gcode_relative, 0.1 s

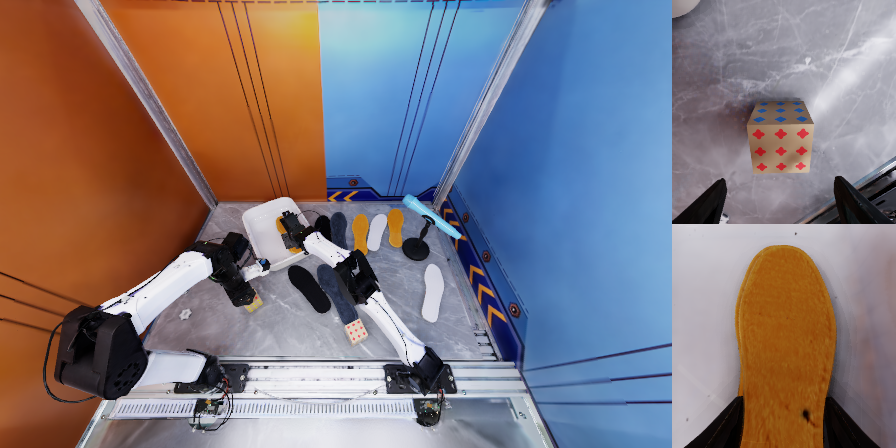R 517 133 26, 59 34 -73, 50 -87 0, 55. L 227 250 97, -1 0 -100, -76 -65 0, 79. Camera -61 -64 788, 65 0 -76, 0 -100 -1

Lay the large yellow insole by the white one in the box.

T1 G91 G1 X0.0 Y0.0 Z0.0 A0.0 B0.0 C0.0 S44.4
T2 G91 G1 X0.0 Y0.0 Z0.0 A0.0 B0.0 C0.0 S79.6
